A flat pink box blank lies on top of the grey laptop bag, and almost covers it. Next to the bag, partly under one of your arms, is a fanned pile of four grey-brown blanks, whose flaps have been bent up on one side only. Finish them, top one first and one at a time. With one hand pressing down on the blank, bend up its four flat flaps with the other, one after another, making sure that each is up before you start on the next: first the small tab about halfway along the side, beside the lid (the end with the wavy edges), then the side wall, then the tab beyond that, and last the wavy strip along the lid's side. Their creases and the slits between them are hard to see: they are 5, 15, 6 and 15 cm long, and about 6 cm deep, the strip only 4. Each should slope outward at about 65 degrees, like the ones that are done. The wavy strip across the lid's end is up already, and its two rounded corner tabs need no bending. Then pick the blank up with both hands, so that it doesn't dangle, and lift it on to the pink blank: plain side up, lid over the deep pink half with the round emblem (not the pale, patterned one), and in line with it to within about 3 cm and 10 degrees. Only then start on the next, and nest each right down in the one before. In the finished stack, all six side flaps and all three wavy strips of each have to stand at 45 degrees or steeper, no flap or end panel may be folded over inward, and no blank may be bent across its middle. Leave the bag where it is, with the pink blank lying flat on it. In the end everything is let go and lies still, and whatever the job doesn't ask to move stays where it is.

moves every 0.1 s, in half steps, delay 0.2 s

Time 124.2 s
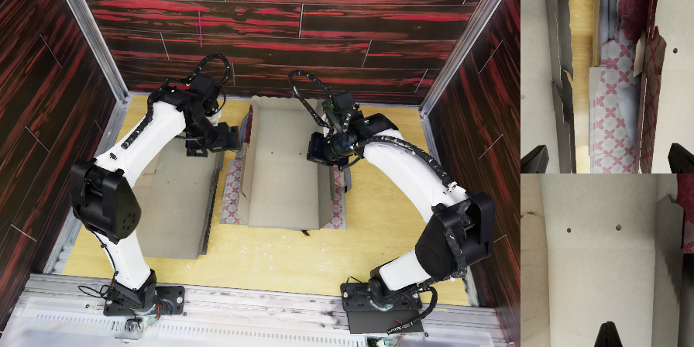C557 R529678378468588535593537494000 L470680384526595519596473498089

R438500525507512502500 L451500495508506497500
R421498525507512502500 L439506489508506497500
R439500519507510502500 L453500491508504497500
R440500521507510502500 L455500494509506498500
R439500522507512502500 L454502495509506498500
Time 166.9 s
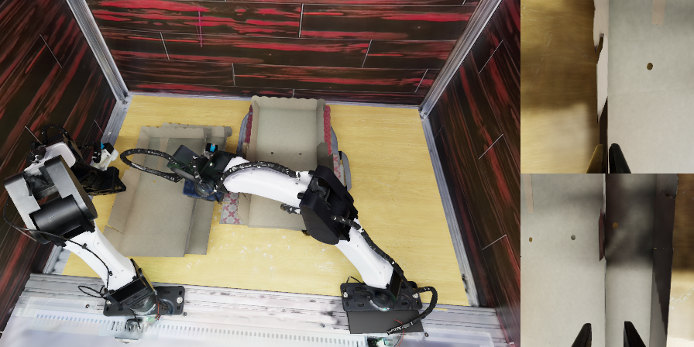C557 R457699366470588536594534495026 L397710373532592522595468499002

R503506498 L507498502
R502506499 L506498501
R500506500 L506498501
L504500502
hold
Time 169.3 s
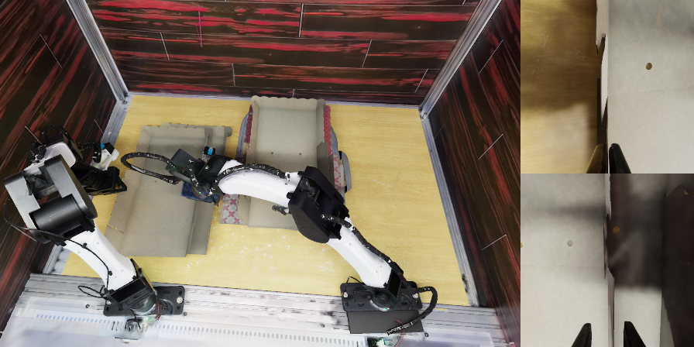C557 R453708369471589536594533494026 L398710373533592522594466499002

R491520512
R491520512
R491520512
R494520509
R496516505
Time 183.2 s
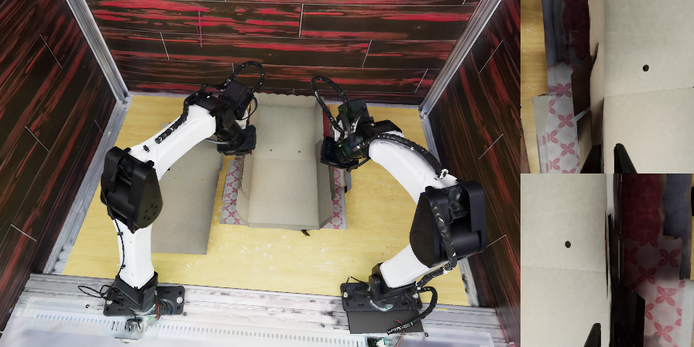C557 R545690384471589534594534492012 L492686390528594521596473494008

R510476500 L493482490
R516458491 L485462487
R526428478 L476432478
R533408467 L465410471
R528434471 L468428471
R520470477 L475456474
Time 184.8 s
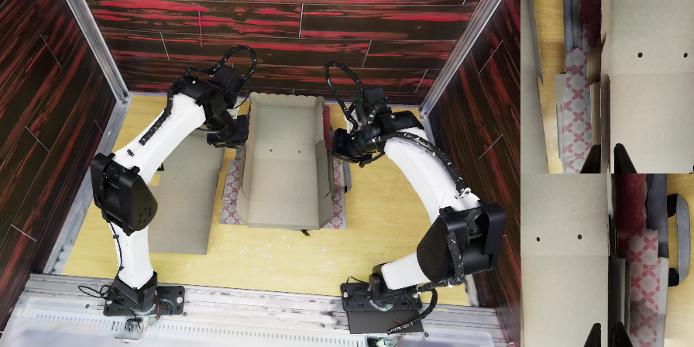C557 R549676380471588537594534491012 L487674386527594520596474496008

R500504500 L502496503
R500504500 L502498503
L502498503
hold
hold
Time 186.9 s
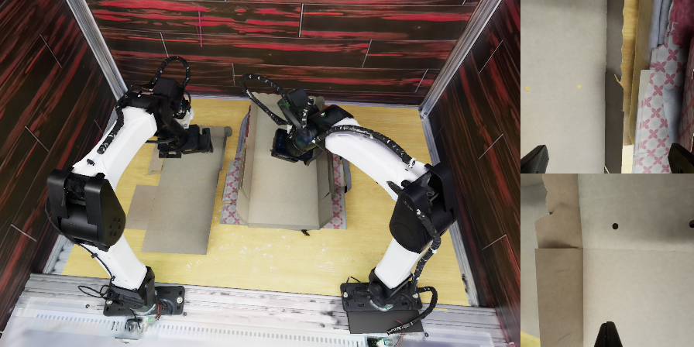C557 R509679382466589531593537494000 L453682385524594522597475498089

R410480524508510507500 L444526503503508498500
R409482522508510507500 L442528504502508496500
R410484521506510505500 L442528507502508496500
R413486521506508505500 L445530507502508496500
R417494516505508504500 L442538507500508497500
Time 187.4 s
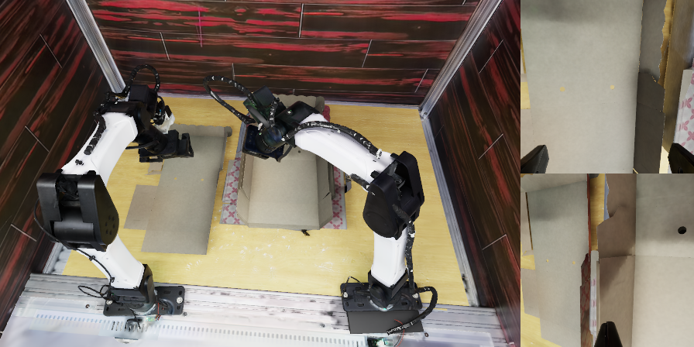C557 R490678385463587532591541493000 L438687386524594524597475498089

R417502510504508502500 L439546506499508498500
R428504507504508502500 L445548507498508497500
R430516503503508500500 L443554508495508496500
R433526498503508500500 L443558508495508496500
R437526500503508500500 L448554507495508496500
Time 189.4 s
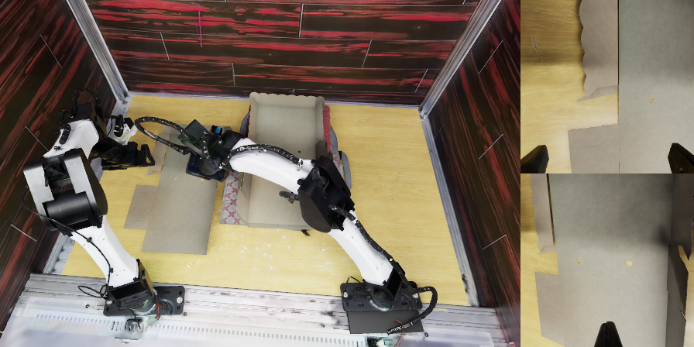C557 R454699380461586532589544492000 L409702390526593524597475494089

R489506506507506500500
R492502506507506500500
R492502506506504501500
R494502505506504501500
R494502505506504501500
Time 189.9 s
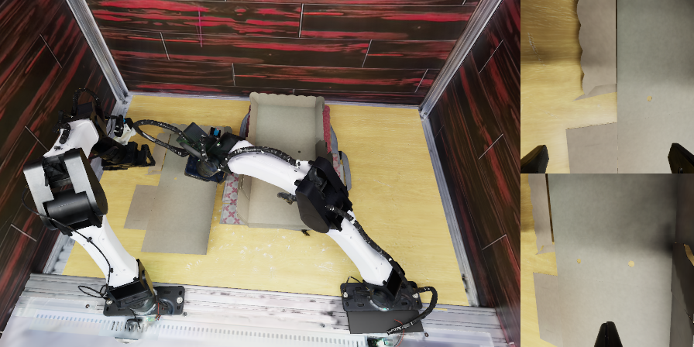C557 R453699380461586533589544492000 L409702389527593524596474494089

R495504504504504499500
R497506502
R498506501
hold
R500492503
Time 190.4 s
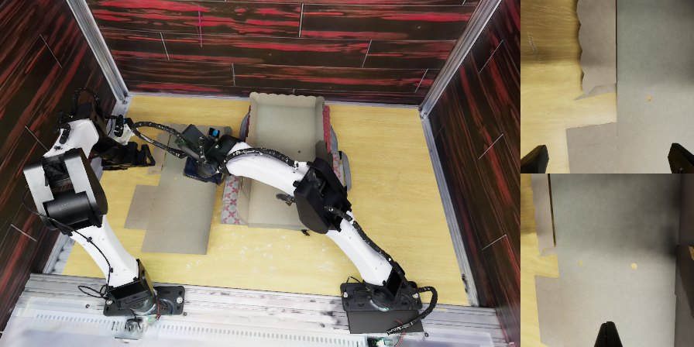C557 R453701381462585535589544491000 L409702389527593524596474494089

R498490501
R498490501
R486510511 L504530499496500508500
R473530521 L508560497493500513500
R463550528501498502500 L508588494487498520500
R475552519 L507580492488498517500
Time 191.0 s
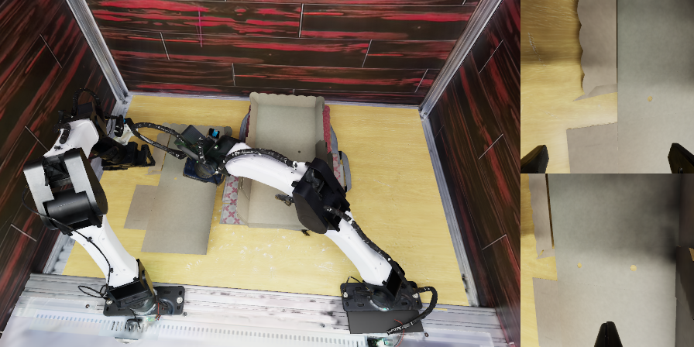C557 R450702383461585536589545491000 L410705389524594522597476493089

R481558515 L502562496494496515500
R484550512 L496542501500494510500
R478544514 L498536501502494509500
R481534512 L500532500499494506500
R484532509 L503532498499496506500
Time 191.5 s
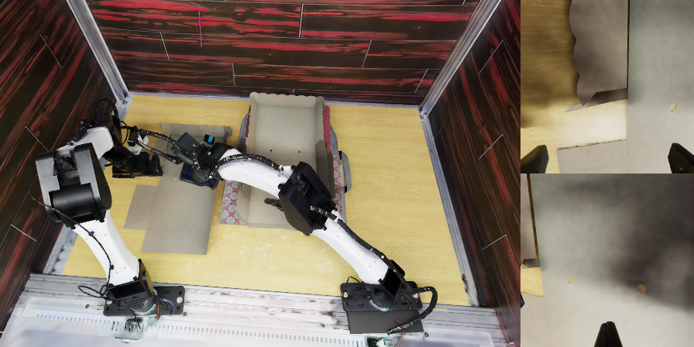C557 R447714385462586535590543491000 L411715389520596519598481494089

R488524507 L502530496
R489520506 L502530493
R492520503 L502526493
R497526500 L501520494
R502532499 L500516493
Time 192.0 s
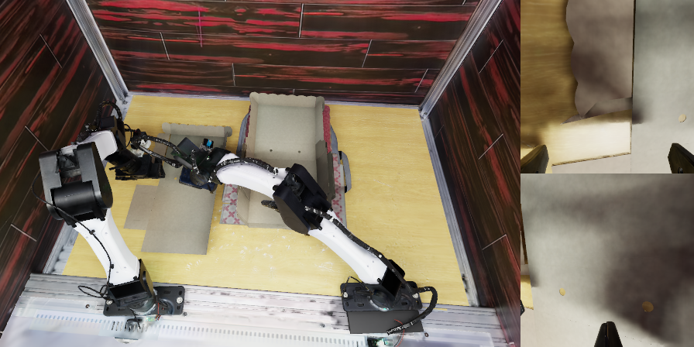C557 R445718386460584536589545491000 L412719389519596519598482494089

R506540495 L500514493
R508540494 L500514490
R505534494 L500514490497496502500
R504524495 L500510490
R502518496 L499504496
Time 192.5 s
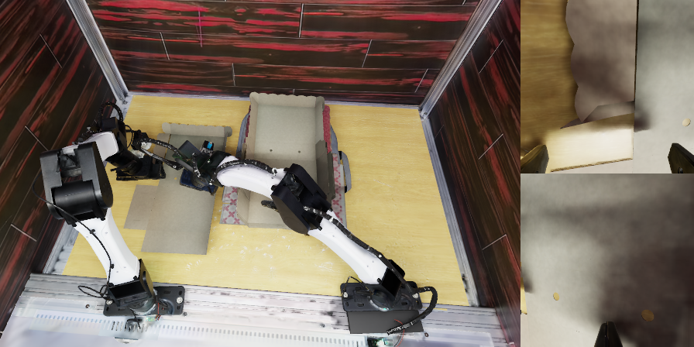C557 R445721386461585536589545491000 L412720389518596519598483494089

R502518496
R502518496
R502518496
R502518496
R502516496
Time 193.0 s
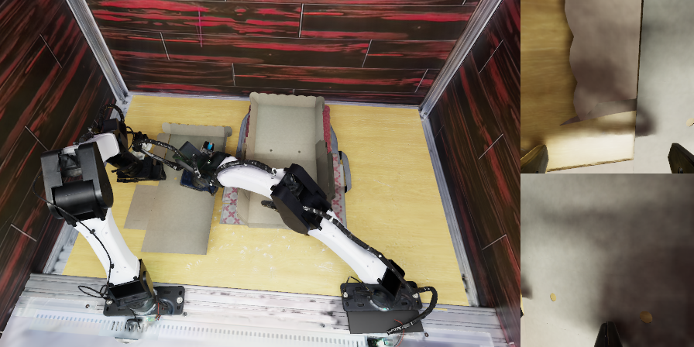C557 R445721386460584536589545491000 L412720389518597519598483496089

R502516496
R502516496
R502516496
R502516496
R502516496
R502516496
R502516496 L516502501
R502516496 L531502501497502500500
R502516496 L534498499
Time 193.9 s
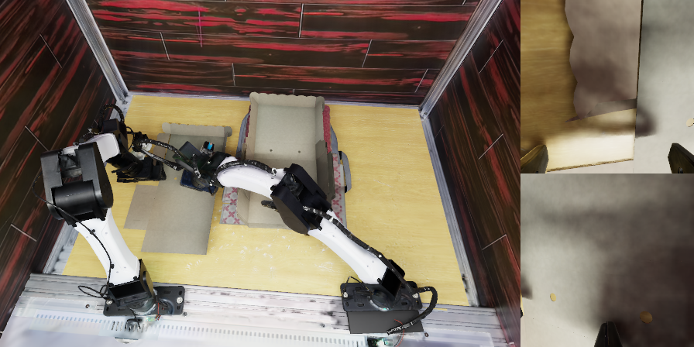C557 R445721386460584536589545491000 L412720389517597519599484495089

R502516496 L537494499
R502516496 L536474498500502493500
R502516496 L533456497500502490500
R502516496 L535442496500502490500
R502516496 L534428499503502490500
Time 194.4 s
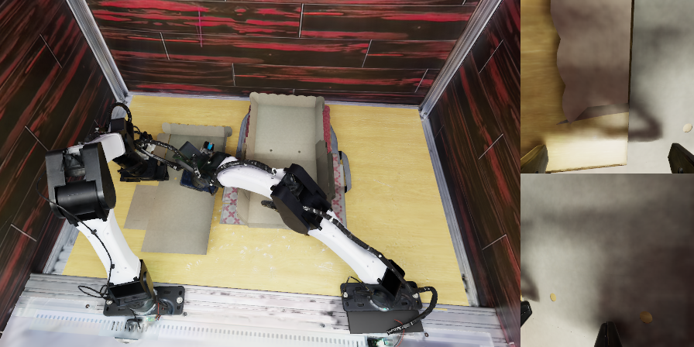C557 R445721386460584536589545491000 L415721388513598518599487495089

R502516496 L527428502503502488500
R502516496 L520438503502502483500
R502516496 L511450504503502480500
R502516496 L505458504503502480500
R503516498 L502460506504502479500
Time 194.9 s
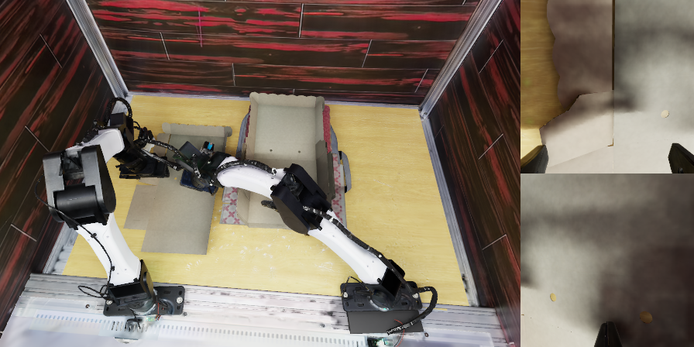C557 R445721386460584536589545491000 L416715388515597517599486496089

R503516498 L497462510504504482500
R502516496 L495462514505504484500
R502516496 L498468514506504488500
R502516496 L503478510504504489500
R502516496 L506484508503504490500
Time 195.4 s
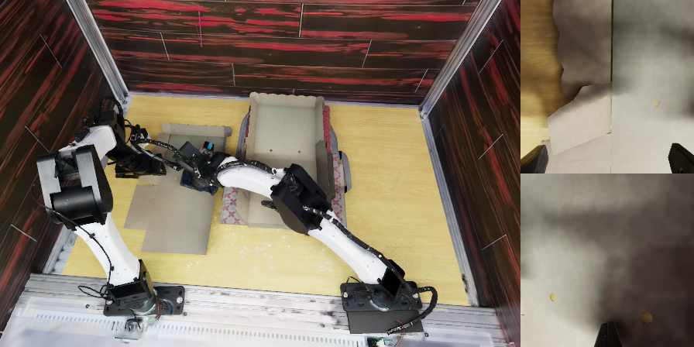C557 R445721386460584536589545491000 L414711388522596517598478496089

R502516496 L506484511504504492500
R502516496 L504484512502504493500
R502516496 L504482512504502495500
R502516496 L503484510504502495500
R502516496 L502490506
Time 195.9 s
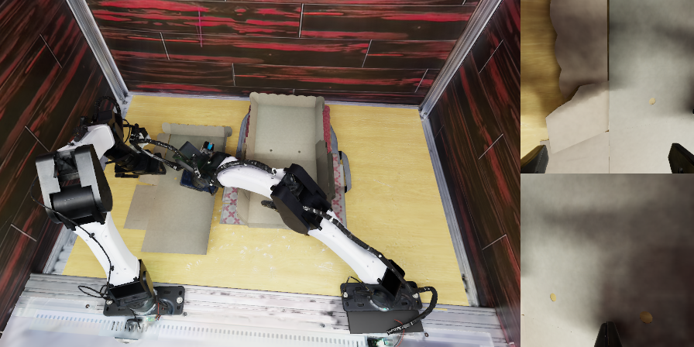C557 R445721386460584536589545491000 L415711388524596516597476495089

R502516496 L501494502
R502516496 L500496503
R502516496
R502516496
R502516496
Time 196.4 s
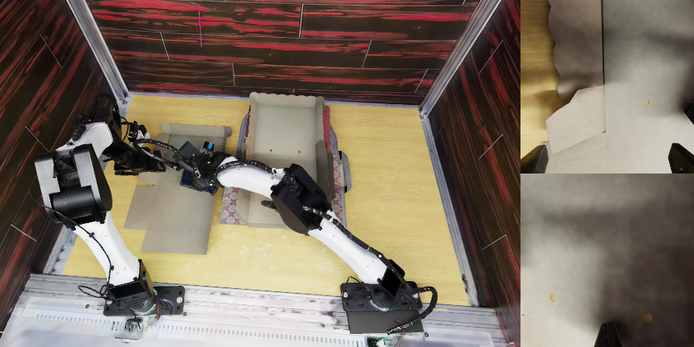C557 R445721386460584536589545491000 L415709389526595517596474494089

R502516496
R502516496
R503516498 L487512500500498493500
R502516496 L473524498499496486500
R502516496 L478538497499496478500
R503516498 L492544499501500474500
R503516498 L521526504503504475500
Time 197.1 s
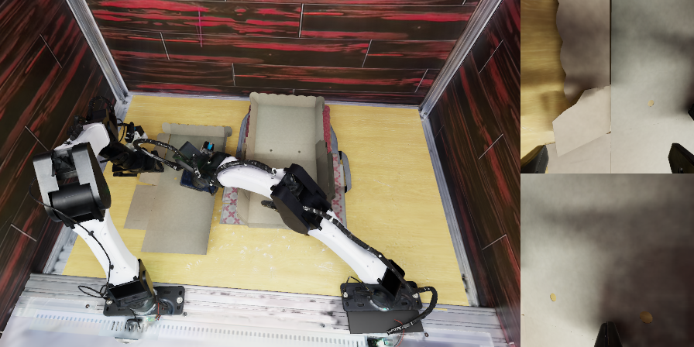C557 R445721386460584536589545491000 L411712388531594516595469498089

R502516496 L538508504505504476500
R502516496 L542482503503504478500
R502516496 L540466500503502478500
R502516496 L540460497501502482500
R502516496 L540454497500502487500
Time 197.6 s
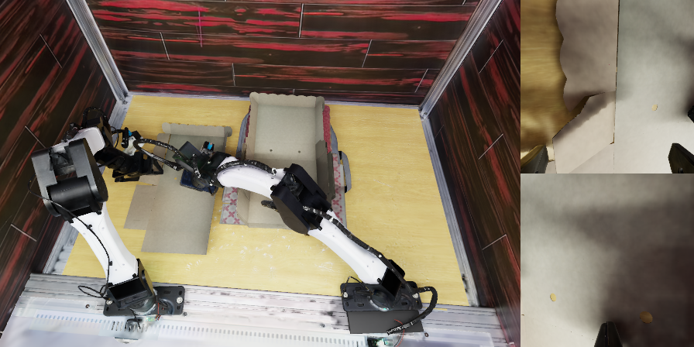C557 R445721386460584536589545491000 L414714389544588517590456497089

R502516496 L545454496500502493500
R503516498 L549450495
R502516496 L562446495502500493500
R502516496 L565446493502500493500
R502516496 L552456493502498493500
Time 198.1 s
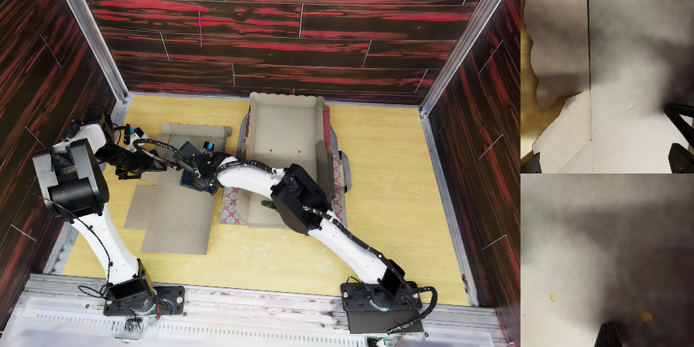C557 R445721386460584536589545491000 L419710389546587516588454496089

R502516496 L533468490501496494500
R503516498 L520478490499496496500
R502516496 L491468489500498510500
R502516496 L470454490501498524500
R502516496 L470454493503498523500
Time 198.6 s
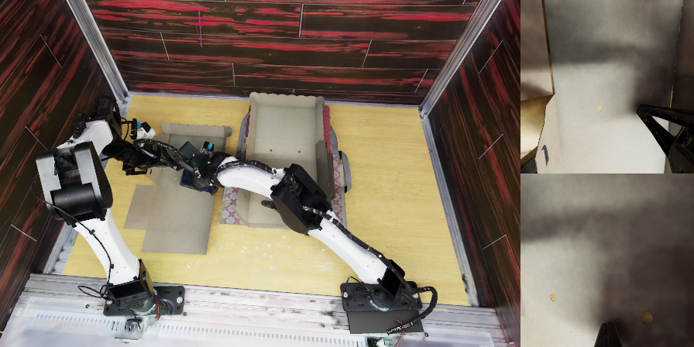C557 R445721386460584536589545491000 L424706389548586517588452496089

R502516496 L478460497505500519500
R502516496 L490474493503500513500
R502516496 L496484491500500510500
R502516496 L497484492502500509500
R502516496 L496484495503500508500
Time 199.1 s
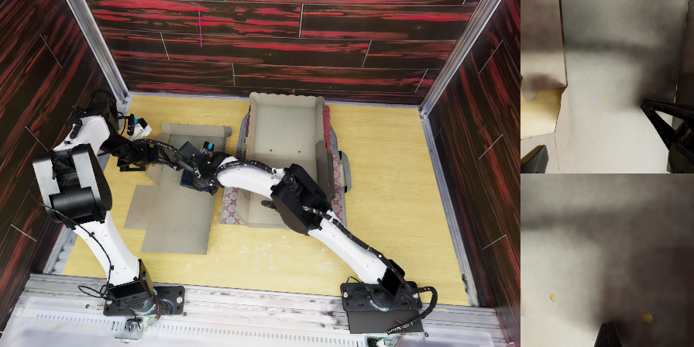C557 R445721386460584536589545491000 L421702389541590516591459497089

R503516498 L495484496504500505500
R502516496 L498490497
R502516496
R502516496
R502516496
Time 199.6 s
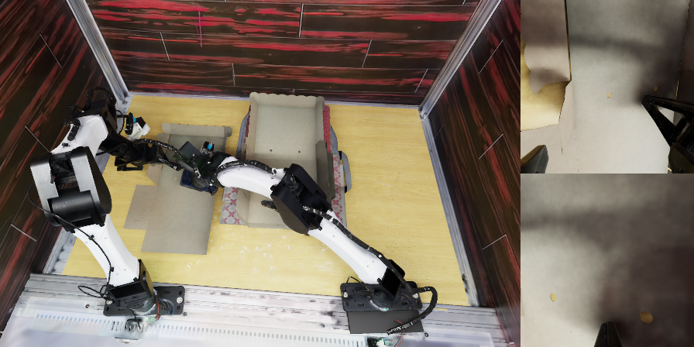C557 R445721386460584536589545491000 L421700388539591517592461496089

R502516496
R503516498
R502516496
R502516496
R502516496
R502516496
R502516496
R502516496
R502516496
R502516496
R502516496 L486516495501500514500
R502516496 L473532491502502529500
R502516496 L457544483505502539500
R502516496 L448544484508502544500
R502516496 L441540479508502534500
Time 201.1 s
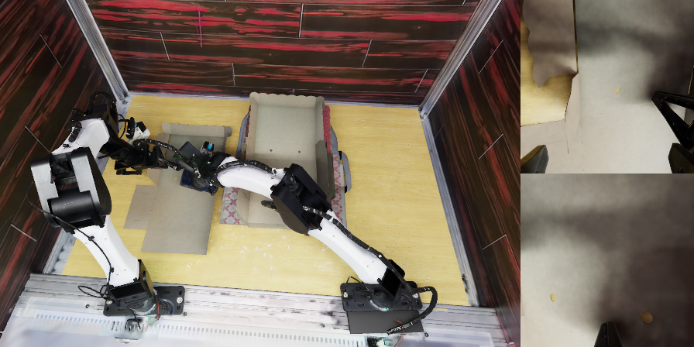C557 R445721386460584536589546491000 L418706384530594514596471497089

R502516496 L441536479510502523500
R503516498 L447532480509502516500
R503516498 L451526482509500511500
R503516498 L470522497509500508500
R502516496 L486518508508502507500
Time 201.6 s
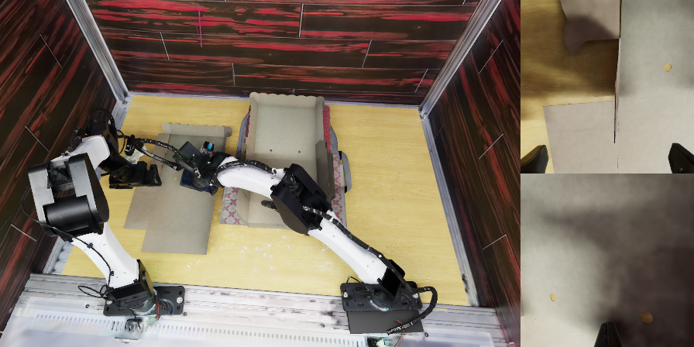C557 R445721386460584536589546491000 L411714376520597514598480496089

R502516496 L493518513508502507500
R502516496 L495518514506500505500
R502516496 L496518511505500504500
R502516496 L496518508
R502516496 L496520508
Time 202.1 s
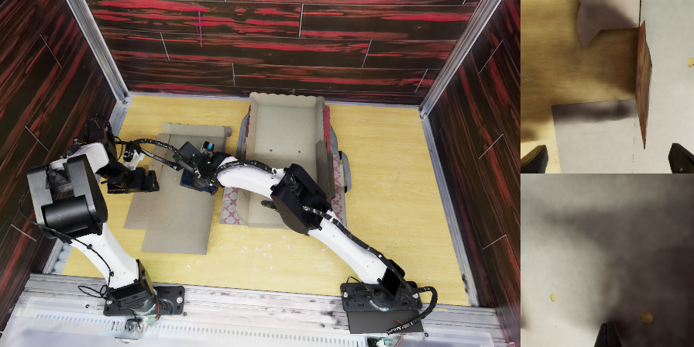C557 R445721386460584536589546491000 L410717376519597517598482494089

R502516496 L498524507
R502516496 L500522507
R502516496 L499520506
R502516496 L499518506
R502516496 L499516506
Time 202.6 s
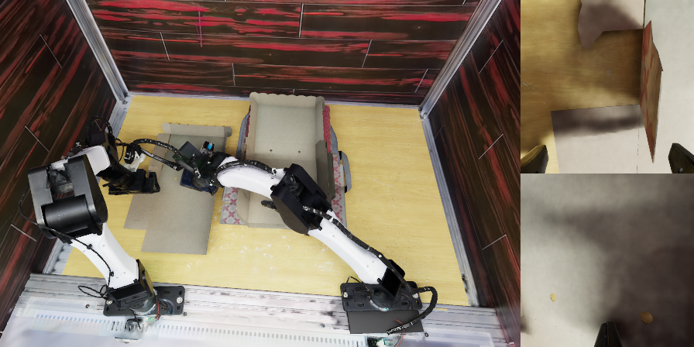C557 R445721386460584536589546491000 L410719377518596519598482494089

R502516496 L500516503
R502516496 L501516502
R502516496 L501512502
R502516496 L500508503
R502516496 L498504501
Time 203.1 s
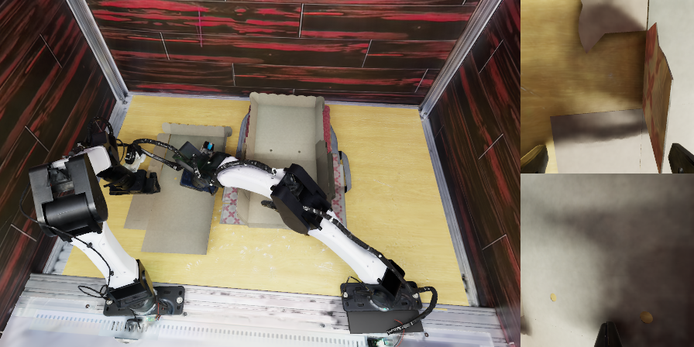C557 R445721386460584536589546491000 L410720377518597519598483494089

R503516498
R502516496
R503516498
R502516496
R502516496
R502516496 L513502500
R504516495 L526504501
R505516496 L530500500
R502516496 L533494497
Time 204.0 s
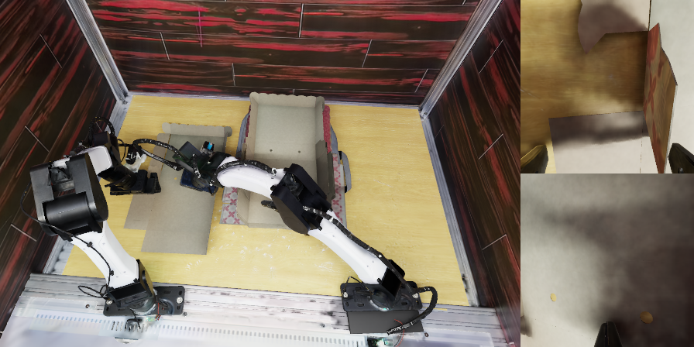C557 R445721386460584536589546491000 L410721378516597518599484495089

R502516496 L534472494501500494500
R503516498 L537452492501500492500
R502516496 L543436490501500492500
R502516496 L552418493503502490500
R502516496 L564416491501502489500
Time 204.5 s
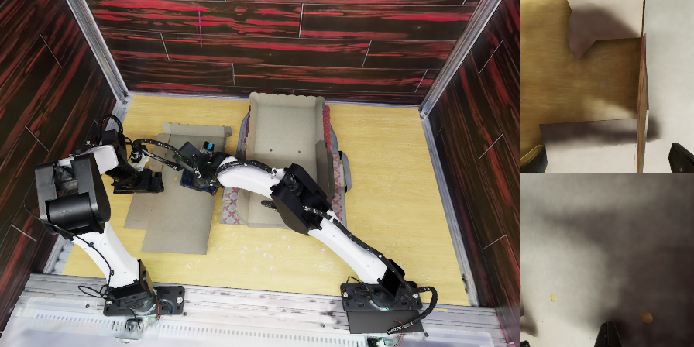C557 R445721386460584536589546492000 L412720378512598518599488496089

R502516496 L573422490502504486500
R502516496 L576438484499504483500
R502516496 L576450484500504480500
R502516496 L562454485500504480500
R504516495 L545454486499506478500
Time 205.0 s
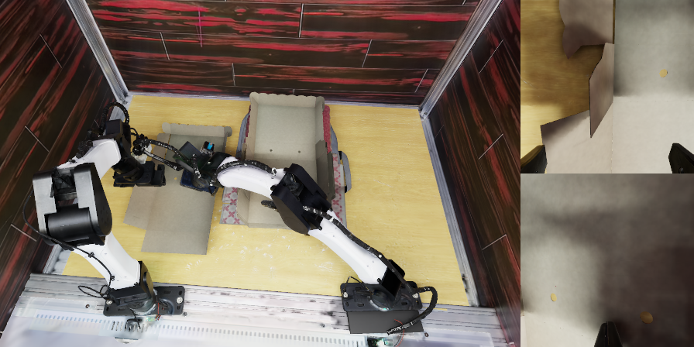C557 R445721386460584536589546492000 L416710378508598519600493497090

R502516496 L527448487499506478500
R504516495 L513442487500506480500
R504516495 L507450490501504484500
R502516496 L504460492503504490500
R502516496 L506468491502504493500
